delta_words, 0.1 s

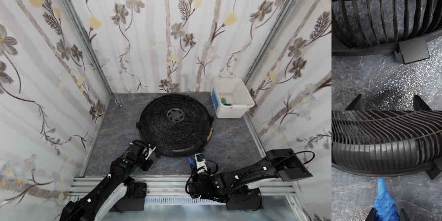R 146 795 236, -28 57 77, 96 14 25, 27. L -120 835 283, 35 86 38, 76 -3 -65, 59. Camera 870, -1 78 62, 100 2 0

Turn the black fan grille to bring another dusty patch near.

R close 27 L right 14 up 9 away 5 tipaway 4 ccw 11 tipright 1 open 1
